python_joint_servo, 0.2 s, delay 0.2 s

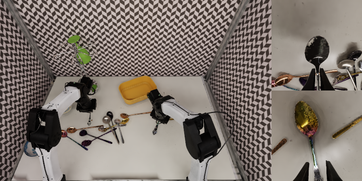R joints 23 109 77 -48 12 53, 369 -187 46, 22 -13 -97, -52 -85 -1, 31. L joints -11 117 95 -62 0 -13, 408 226 71, 9 -2 -100, 4 -100 2, 8. Camera -88 -41 889, 62 0 -78, 0 -100 0
right.servo_j([0.396, 1.898, 1.338, -0.833, 0.206, 0.928])
right.gripper.move(0.031)
left.servo_j([-0.198, 2.041, 1.653, -1.076, -0.001, -0.229])
left.gripper.move(0.008)

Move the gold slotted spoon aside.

right.servo_j([0.425, 1.883, 1.321, -0.783, 0.260, 0.804])
right.gripper.move(0.032)
left.servo_j([-0.151, 2.248, 1.931, -1.176, -0.002, -0.164])
left.gripper.move(0.000)
